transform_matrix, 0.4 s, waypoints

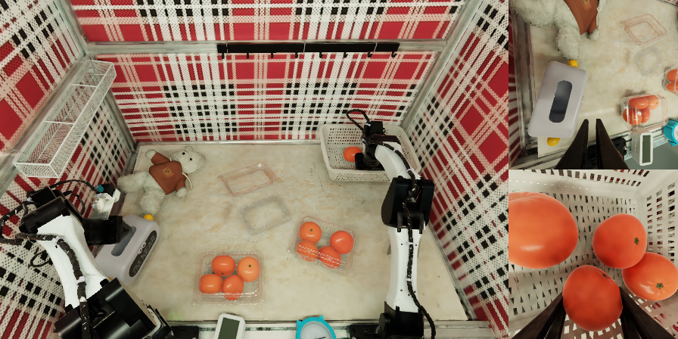R 574 -402 53, 33 -29 -90, -14 -96 26, 64. L 230 401 210, 44 -27 -86, -6 -96 27, 12. Camera -120 55 890, 64 0 -77, -1 -100 0
right matrix: 0.933 -0.138 0.333 0.574 -0.037 -0.956 -0.292 -0.402 0.358 0.260 -0.897 0.053; gripper: 0.064
left matrix: 0.895 -0.064 0.441 0.230 0.065 -0.960 -0.271 0.401 0.441 0.272 -0.855 0.210; gripper: 0.012

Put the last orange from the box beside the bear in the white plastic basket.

right matrix: 0.905 -0.157 0.395 0.586 -0.042 -0.958 -0.284 -0.402 0.423 0.241 -0.874 0.064; gripper: 0.041
left matrix: 0.896 -0.064 0.440 0.229 0.065 -0.960 -0.273 0.401 0.440 0.273 -0.856 0.210
